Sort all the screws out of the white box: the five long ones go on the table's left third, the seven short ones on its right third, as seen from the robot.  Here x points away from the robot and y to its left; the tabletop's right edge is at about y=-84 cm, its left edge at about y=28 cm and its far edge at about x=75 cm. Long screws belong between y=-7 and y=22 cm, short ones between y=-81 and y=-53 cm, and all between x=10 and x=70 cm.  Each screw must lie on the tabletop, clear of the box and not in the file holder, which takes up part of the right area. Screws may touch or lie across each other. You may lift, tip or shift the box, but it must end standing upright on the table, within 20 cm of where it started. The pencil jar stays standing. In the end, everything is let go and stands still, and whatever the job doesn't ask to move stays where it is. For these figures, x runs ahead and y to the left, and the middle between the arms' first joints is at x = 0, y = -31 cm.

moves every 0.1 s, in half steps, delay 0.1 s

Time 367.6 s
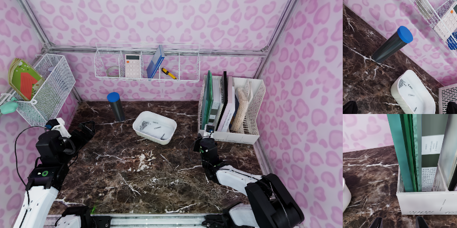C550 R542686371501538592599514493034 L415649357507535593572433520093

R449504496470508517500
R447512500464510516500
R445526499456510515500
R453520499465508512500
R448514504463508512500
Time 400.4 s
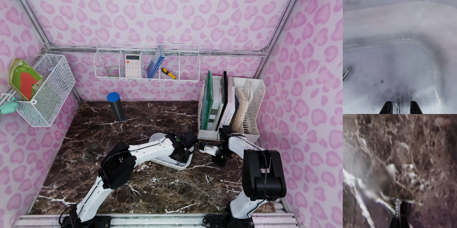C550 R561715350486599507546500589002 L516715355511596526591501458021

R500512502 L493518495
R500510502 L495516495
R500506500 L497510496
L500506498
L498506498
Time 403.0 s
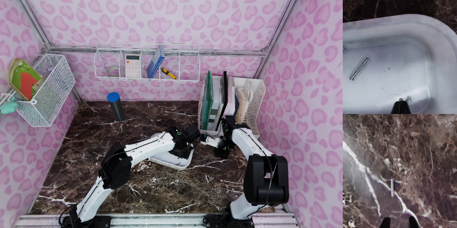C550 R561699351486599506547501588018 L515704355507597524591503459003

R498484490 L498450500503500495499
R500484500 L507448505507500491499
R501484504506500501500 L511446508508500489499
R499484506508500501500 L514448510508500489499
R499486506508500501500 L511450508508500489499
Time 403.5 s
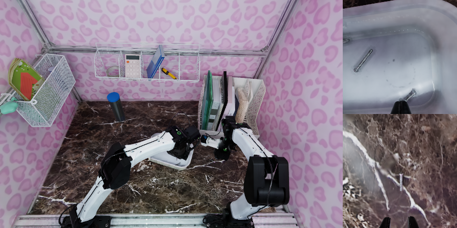C550 R561699349486599503547504588018 L514703354505597522591505458003

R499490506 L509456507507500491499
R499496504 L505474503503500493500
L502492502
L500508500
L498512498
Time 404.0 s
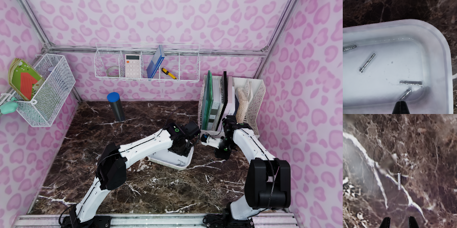C550 R561697350486599506547502588018 L515696355510596526591502459000

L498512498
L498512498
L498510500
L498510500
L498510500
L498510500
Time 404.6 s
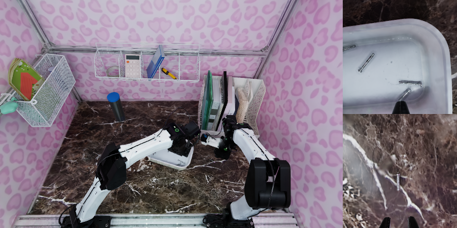C550 R561697350486599506547501588018 L515696355510596525591501458000

L498510500
L489512510498516502519
L481514521498532502519
L476512528498548500514
L474498539501554496500
L478486538505560491500
L485476533506564489500
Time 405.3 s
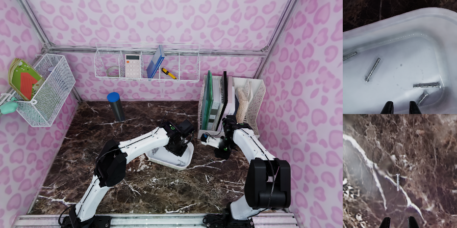C550 R561697350486599506547501588018 L508703360512598517578501438019

L491470532510566486500
L491472532512568484500
L487476530514566484500
L487478532516566483500
L499500522514550486500
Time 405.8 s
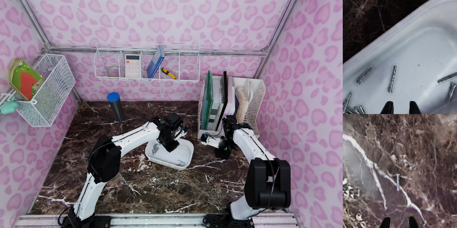C550 R561697350486599506547501588018 L503705366523596513553499415019

L510520513512534488500
L515532504511522490500
L519518505509514491500
L520512509509510491500
L520512509507508491500
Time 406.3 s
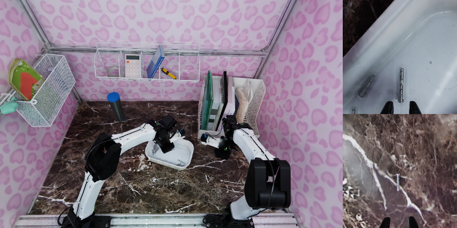C550 R561697350486599506547501588018 L502711367526595514545501411019

L515522504505508493500
L512524502503506493500
L512522502501506496500
L512520502501506496500
L511522502501506496500
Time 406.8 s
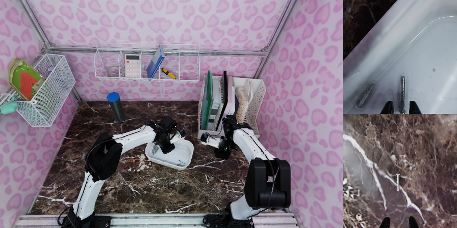C550 R561697350486599506547501588018 L503713367528595516545501411019

L508530499500506498500
L506534497
L506528499
L506524499
L506518499
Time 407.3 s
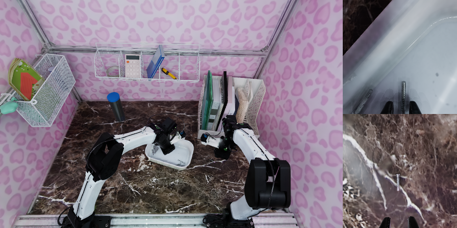C550 R561697350486599506547501588018 L503716367529594516544502410019

L506516497
L506516497
L505516495
L503514495
L504508497
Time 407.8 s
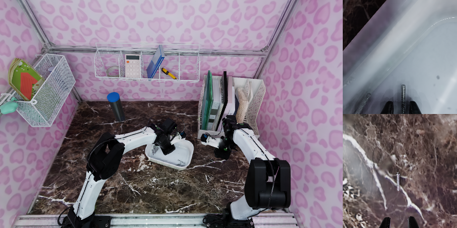C550 R561697350486599506547501588018 L503717367529594515543501410019

L502506498
L500508498
L500508498
L500506498
L498506498
L498506498
L498506498
L498506498
L500506498
L498506498
L498506498498500500482
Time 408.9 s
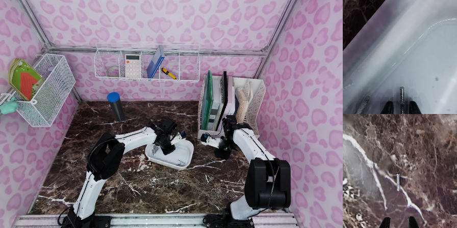C550 R561697350486599506547501588018 L504717367530594515542501409019

L500506498498500500482
L497506494498500502494
L495506495
L495506495
L495506495
L495464495
L495424495
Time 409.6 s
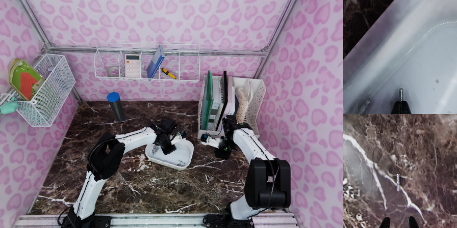C550 R561697350486599506547501588018 L504717368531594516542501409003

L495384497
L503350504
L507368509507500493499
L507394507509500493499
L502424502509500493499
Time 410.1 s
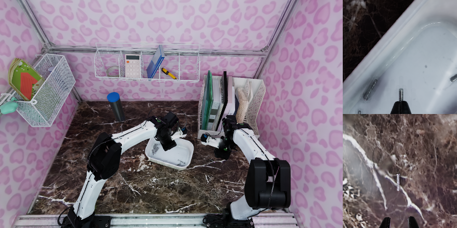C550 R561697350486599506547501588018 L503707366526596510542498409003

L505430505511500490499
L512426512514500488499
L514426514516500485499
L514426514516500485499
L514432514514500488499
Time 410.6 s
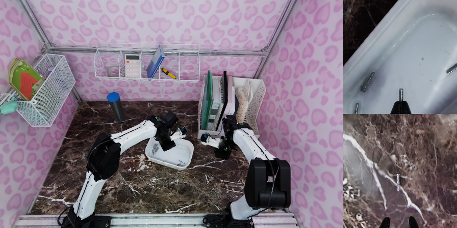C550 R561697350486599506547501588018 L502704366526596510542498409003

L512454512511500490499
L509482509505500495499
L502504502
L500510500
L500510500
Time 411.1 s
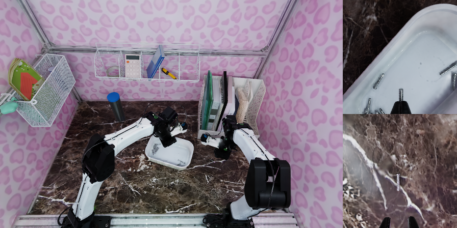C550 R561697350486599506547501588018 L504697367530594515542501409003

L500510500
L498510500
L498510498
L498510498
L498510498
L498510498
L498510498
R486494498498490500500 L469498497498496502499
R469490497498480500500 L441488497498492502499
R457484497498474500500 L417474497498490502499
R460484502500474502500 L432452507504492497499
R460480506500474502500 L431440513507492495499
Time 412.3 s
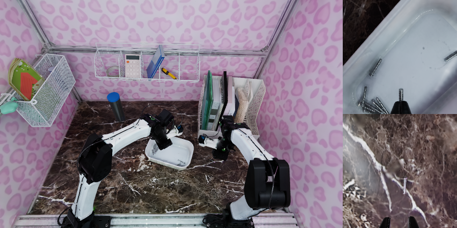C550 R557697349485599504540503592018 L495699366527595513546499411003

R458480505500472502500 L426448504506494497499
R450478502498466502500 L413460498502494500499
R458482503498472502500 L431466499
R460482502498472502500 L427470501502496498499
R456484501498472502500 L424478496502496498499
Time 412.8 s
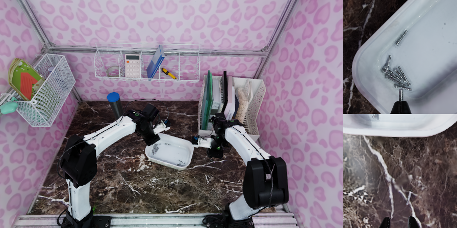C550 R550694349484599501526503597018 L481693368526595516551501414003

R447480500499466504500 L412482494502494498499
R458484501499472504500 L431478501504496497499
R458484501499472504500 L434480504505496495499
R455486497496470503500 L432488503505498495499
R445484499496466503500 L419498499503496495499
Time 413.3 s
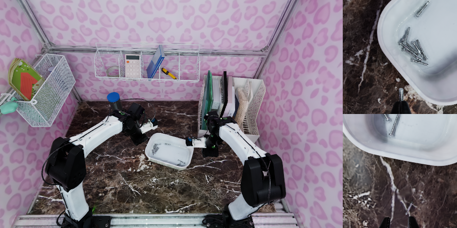C550 R542692348483599497509504599018 L466694367525596516556500417003

R455486499498472502500 L434492502506496497499
R457488499499474504500 L438494506507498495499
R455490497496472503500 L436500504507498495499
R445490497497468505500 L425508502505496495499
R453492499497472505500 L438502506506496497499
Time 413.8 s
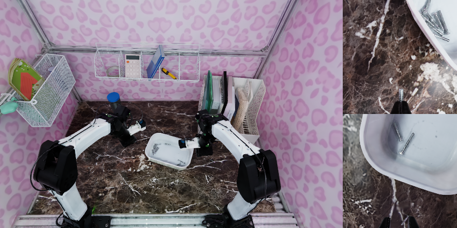C550 R533691348483598493492506600018 L450698367524596517561499421003

R455496495497472505500 L440504507508498497499
R453500497496470503500 L440506505507498495499
R445502497496466503500 L427514501507498495499
R455502497498472502500 L440506503508498497499
R457504497499472504500 L442506505508498497499
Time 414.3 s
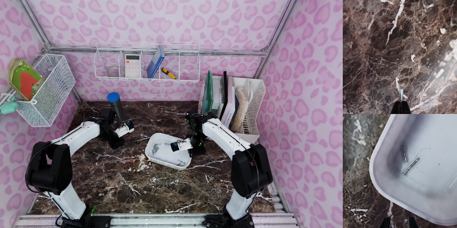C550 R525692347484598489476507597018 L435704367523596518566498425003

R455508497499470504500 L442508507510498496499
R449512498497468505500 L434514504507498495499
R455510499497472505500 L440512503506498497499
R462508500499476504500 L452508505506500497499
R466506501499478504500 L462512504506500497499
